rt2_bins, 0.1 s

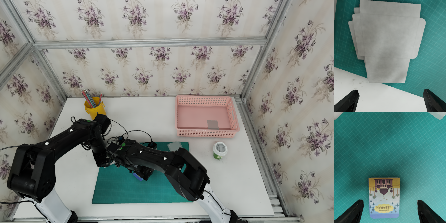R 248 29 48, 24 -21 -95, -63 -78 1, 74. L 301 224 56, 0 1 -100, -90 -45 0, 86. Camera -115 -77 881, 64 0 -76, -1 -100 0

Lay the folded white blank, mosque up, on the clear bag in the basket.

0 129 129 125 128 128 128 35 129 128 126 128 128 128 1
